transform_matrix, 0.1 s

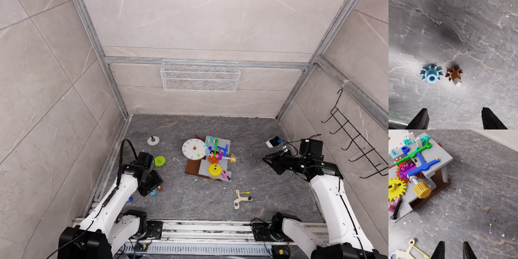R 259 -264 222, 59 45 -67, 61 -79 1, 20. L 171 256 85, 17 -17 -97, 59 -77 24, 57. Camera -119 83 849, 65 -1 -76, 1 -100 3
right matrix: 0.530 0.613 0.586 0.259 0.418 -0.790 0.449 -0.264 0.738 0.007 -0.675 0.222; gripper: 0.020
left matrix: 0.786 0.593 0.174 0.171 0.618 -0.767 -0.173 0.256 0.031 0.243 -0.969 0.085; gripper: 0.057

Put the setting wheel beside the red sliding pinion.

right matrix: 0.530 0.614 0.585 0.259 0.418 -0.789 0.450 -0.264 0.738 0.006 -0.675 0.222
left matrix: 0.752 0.640 0.158 0.166 0.658 -0.741 -0.131 0.265 0.033 0.203 -0.979 0.075
